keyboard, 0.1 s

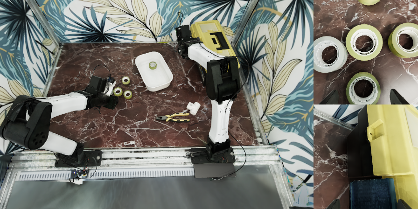R 206 695 725, 41 60 68, 80 -60 5, 66. L -230 811 464, 19 86 48, 93 0 -35, 63. Camera 842, 1 88 47, 100 -1 0

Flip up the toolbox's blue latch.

R> l2 L> f2
